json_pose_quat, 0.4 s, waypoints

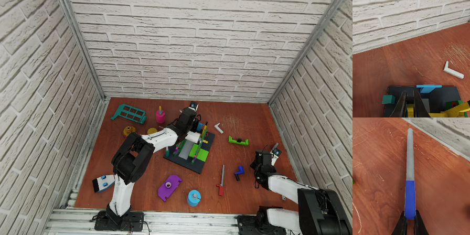R 274 -386 45, 57 -50 -65, -68 -74 -2, 12. L 475 -8 147, 79 -34 -51, -40 -92 0, 10. Camera -111 93 905, 61 -2 -79, 2 -100 4
{"right": {"position": [0.274, -0.386, 0.045], "rotation": [0.142, 0.846, -0.334, 0.391], "gripper": 0.012}, "left": {"position": [0.475, -0.008, 0.147], "rotation": [0.101, 0.850, -0.175, 0.487], "gripper": 0.010}}

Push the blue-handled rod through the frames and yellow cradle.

{"right": {"position": [0.292, -0.368, 0.105], "rotation": [0.127, 0.881, -0.265, 0.371], "gripper": 0.000}, "left": {"gripper": 0.000}}
